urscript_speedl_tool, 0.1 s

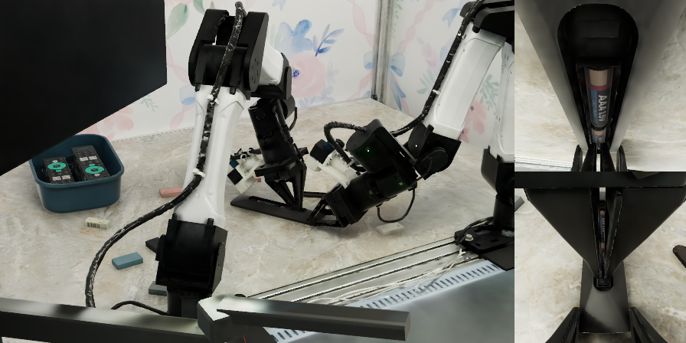R 121 622 1230, -70 61 37, 47 0 88, 43. L 78 610 1252, 32 93 -18, 46 1 89, 0. Camera 639, 1 40 92, 100 -1 0

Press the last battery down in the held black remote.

speedl(in_tool([0.000, 0.000, 0.000, 0.00, 0.00, 0.00]), a=5) # right
rq_move(153) # right
speedl(in_tool([-0.004, 0.001, 0.002, 0.00, 0.00, 0.00]), a=5) # left
rq_move(255) # left
